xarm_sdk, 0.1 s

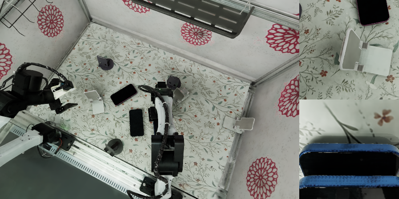R 322 -154 35, -19 -10 -98, 51 -86 -1, 71. L 216 258 186, 50 -26 -82, -64 -76 -15, 92. Camera 161 -170 853, 27 13 -95, 43 -90 0
right.set_servo_cartesian([321.9, -154.1, 35.1, -179.4, 12.3, 30.7])
right.set_gripper_position(650)
left.set_servo_cartesian([215.8, 258.4, 186.3, -169.6, -33.1, -45.7])
left.set_gripper_position(843)

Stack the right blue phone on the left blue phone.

right.set_servo_cartesian([326.9, -152.8, 31.8, -180.1, 9.8, 31.0])
right.set_gripper_position(507)
left.set_servo_cartesian([215.7, 258.3, 186.2, -169.6, -33.1, -45.7])
left.set_gripper_position(850)
